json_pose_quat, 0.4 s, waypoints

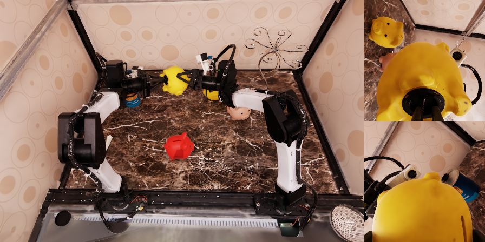R 443 74 233, 25 97 -3, 53 -17 -83, 90. L 419 162 248, 46 -86 -21, 20 -13 97, 11. Camera -186 43 841, 56 4 -82, 3 -100 -3
{"right": {"position": [0.443, 0.074, 0.233], "rotation": [0.633, -0.709, -0.122, -0.286], "gripper": 0.090}, "left": {"position": [0.419, 0.162, 0.248], "rotation": [0.617, 0.742, 0.232, 0.119], "gripper": 0.011}}

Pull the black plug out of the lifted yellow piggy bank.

{"right": {"rotation": [0.632, -0.710, -0.123, -0.286], "gripper": 0.081}, "left": {"position": [0.420, 0.159, 0.242], "rotation": [0.615, 0.742, 0.241, 0.119], "gripper": 0.009}}
